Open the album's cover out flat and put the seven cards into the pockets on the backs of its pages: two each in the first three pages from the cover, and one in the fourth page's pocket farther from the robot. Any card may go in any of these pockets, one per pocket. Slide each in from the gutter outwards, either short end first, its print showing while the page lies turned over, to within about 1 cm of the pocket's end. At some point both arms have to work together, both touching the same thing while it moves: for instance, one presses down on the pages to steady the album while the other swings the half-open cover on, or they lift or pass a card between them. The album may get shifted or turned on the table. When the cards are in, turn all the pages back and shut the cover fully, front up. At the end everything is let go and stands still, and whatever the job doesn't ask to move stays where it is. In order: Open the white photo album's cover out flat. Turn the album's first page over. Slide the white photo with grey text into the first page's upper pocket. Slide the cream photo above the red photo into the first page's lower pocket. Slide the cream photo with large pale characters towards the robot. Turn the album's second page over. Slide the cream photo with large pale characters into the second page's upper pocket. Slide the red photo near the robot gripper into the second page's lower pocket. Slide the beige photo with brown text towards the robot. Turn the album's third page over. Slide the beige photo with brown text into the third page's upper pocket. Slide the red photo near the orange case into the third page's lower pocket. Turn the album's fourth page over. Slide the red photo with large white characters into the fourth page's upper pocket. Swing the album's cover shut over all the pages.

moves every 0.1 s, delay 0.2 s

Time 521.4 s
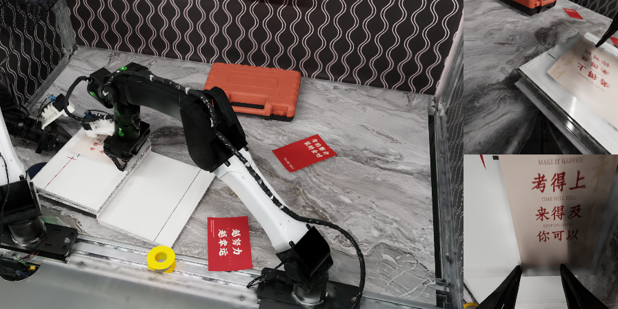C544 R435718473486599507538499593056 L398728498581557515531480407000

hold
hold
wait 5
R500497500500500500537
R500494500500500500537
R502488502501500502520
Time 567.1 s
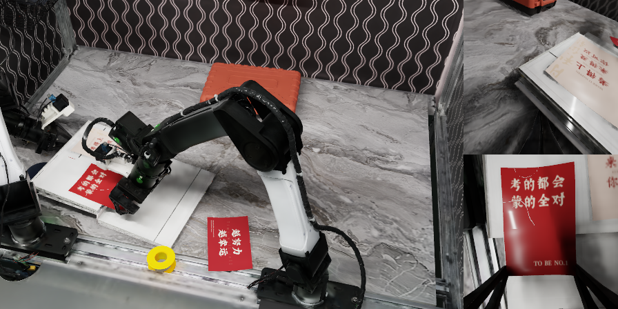C544 R440720446458589518542501591091 L398728498581557515531480407000

R492498503
R492498502
R492498503
R493499502
R493499502
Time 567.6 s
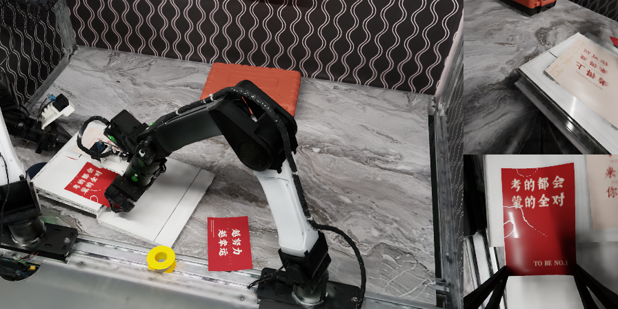C544 R437719447458589518542501591091 L398728498581557515531480407000

R493499502
R493499502
R493499503
R492499503
R493499503
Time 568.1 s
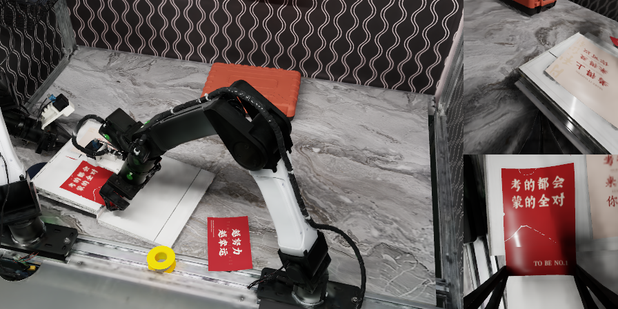C544 R434719448458589518542501591091 L398728498581557515531480407000

R495499502
hold
hold
hold
R500500499500499500514
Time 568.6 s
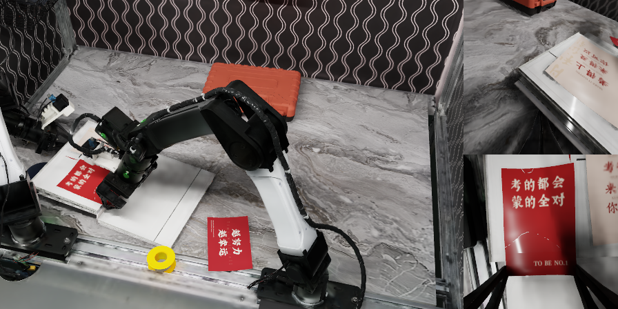C544 R433719449458589518542501591091 L398728498581557515531480407000

hold
hold
hold
hold
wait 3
R500496500
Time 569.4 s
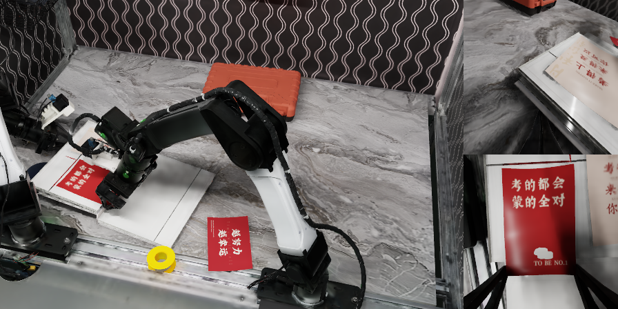C544 R433719449458589518541501591093 L398728498581557515531480407000

R500493500
R502491499501500502500
R505489498501500503500
R508489497503499505500
R511489496503499507500
R510488497504499509500
R507487499504499510500
R505487499504499510500
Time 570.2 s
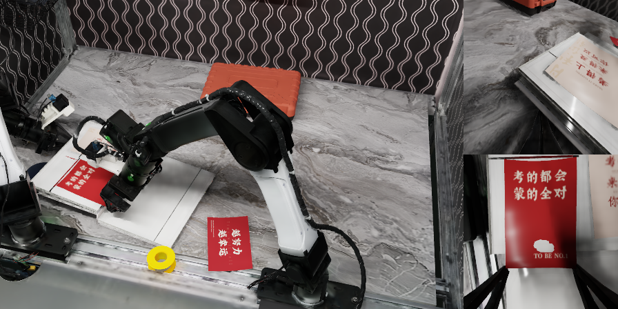C544 R436720447456588519540500592093 L398728498581557515531480407000

R505487500504499510500
R504487501503499509500
R502487503502499508500
R500488503502500506500
R500489503501500505500
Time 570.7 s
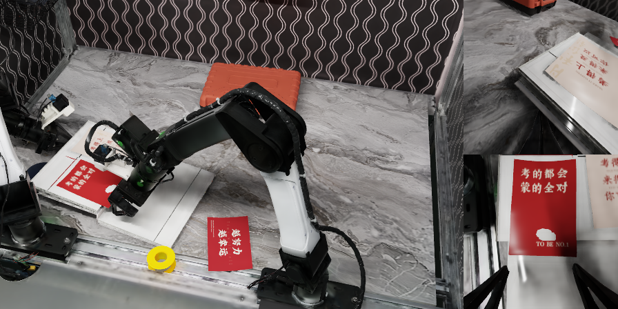C544 R438719446450584521538500592093 L398728498581557515531480407000

R501490502501500504500
R502491501500500504500
R502491501500500503500
R502492501
R500495501
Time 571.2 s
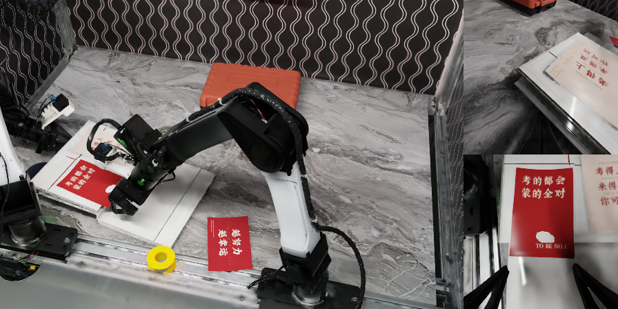C544 R438718446447582521538500592093 L398728498581557515531480407000

hold
hold
hold
hold
hold
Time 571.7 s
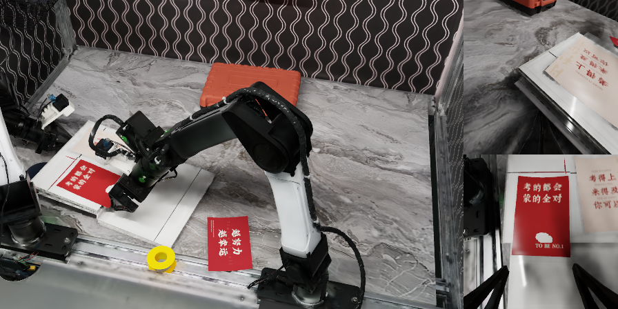C544 R438716446446581521538501593093 L398728498581557515531480407000

hold
R501504500500501500495
R502507500500501500495
R502508500501501501495
R500508501501501501495
R499508502501501501495
R498506503501501501495
R497509503501501501495
